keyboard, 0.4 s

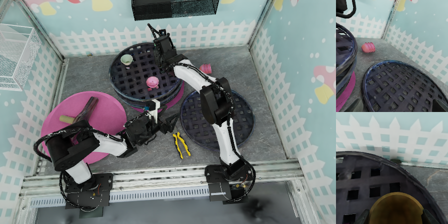R -37 723 703, -13 55 82, 99 -1 17, 59. L -4 745 387, 72 5 69, 66 -36 -66, 79. Camera 899, -2 89 46, 100 2 0

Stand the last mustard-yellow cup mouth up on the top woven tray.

R> d1 f3 s1 k1 e1 x11 L> f1
